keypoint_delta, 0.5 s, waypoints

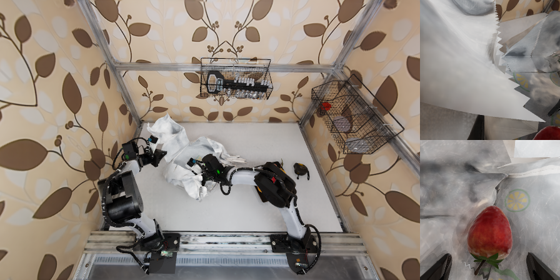R -105 844 412, -83 55 10, 28 26 92, 79. L -242 763 521, 60 46 65, 77 -15 -61, 5. Camera 890, 0 78 62, 100 0 0

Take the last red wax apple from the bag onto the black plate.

R473520502510512542489489465 L500501500496498504503496498
